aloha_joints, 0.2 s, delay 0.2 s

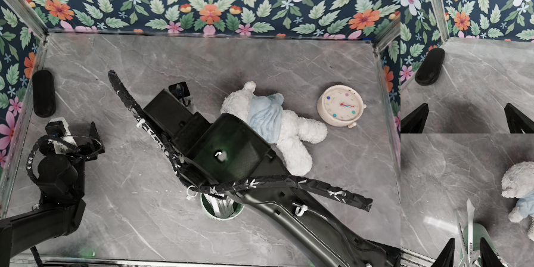R joints 52 117 129 -83 11 30, 301 23 247, 34 14 -93, 36 -93 -1, 32. L joints 1 94 16 61 -15 -1, 374 354 90, 92 26 -29, 25 -97 -6, 96. Camera 156 0 762, 31 2 -95, 4 -100 -1
[0.019, 1.640, 0.274, 1.067, -0.256, -0.022, 1.00, 0.904, 2.037, 2.260, -1.456, 0.193, 0.517, 0.33]

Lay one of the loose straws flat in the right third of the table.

[0.019, 1.640, 0.274, 1.067, -0.256, -0.022, 1.00, 0.903, 2.057, 2.271, -1.493, 0.181, 0.509, 0.34]
